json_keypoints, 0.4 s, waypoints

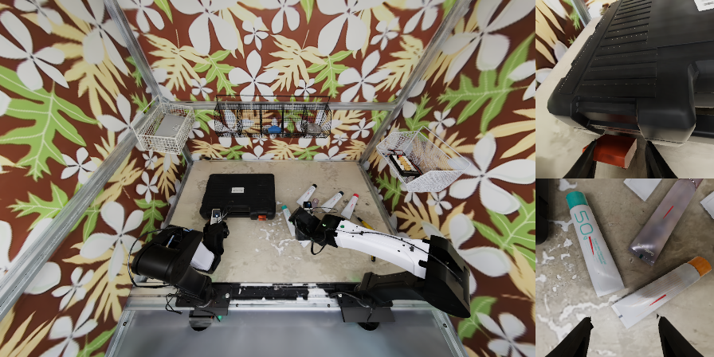R 229 -100 98, 43 1 -90, 3 -100 1, 60. L 294 317 39, 85 30 -44, 20 -94 -27, 45. Camera -45 63 797, 63 0 -78, 0 -100 0
{"right": {"points": [177.8, -100.8, 206.0, 227.9, -60.3, 97.3, 230.1, -139.9, 97.8]}, "left": {"points": [192.1, 281.2, 91.8, 300.2, 286.8, 30.7, 287.3, 348.1, 48.1]}}

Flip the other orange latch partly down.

{"right": {"points": [187.7, -30.9, 195.9, 237.5, 26.4, 87.1, 240.7, -86.7, 87.9]}, "left": {"points": [168.1, 289.5, 106.2, 266.1, 286.2, 29.6, 261.4, 348.8, 49.1]}}
